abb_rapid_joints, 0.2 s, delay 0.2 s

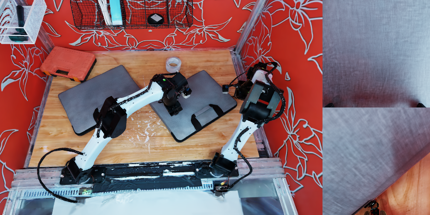R joints -29 120 88 -51 -9 -110, 381 -483 24, 19 10 -98, 97 -15 17, 9. L joints -52 140 126 -63 3 11, 312 -121 48, 10 -22 -97, -90 -44 0, 76. Camera -155 -31 916, 48 -3 -88, -5 -100 1
T_ROB_R: MoveAbsJ [-28.8,119.8,88.3,-50.7,-9.3,-110.5], vmax, fine, tool0;
T_ROB_R: g_MoveTo 8.5;
T_ROB_L: MoveAbsJ [-51.5,139.6,126.5,-62.8,2.9,11.4], vmax, fine, tool0;
T_ROB_L: g_MoveTo 75.9;

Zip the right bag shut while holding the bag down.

T_ROB_R: MoveAbsJ [-28.9,119.6,88.2,-50.7,-9.1,-110.4], vmax, fine, tool0;
T_ROB_R: g_MoveTo 0.0;
T_ROB_L: MoveAbsJ [-51.5,140.7,125.9,-64.2,2.0,11.7], vmax, fine, tool0;
T_ROB_L: g_MoveTo 76.4;
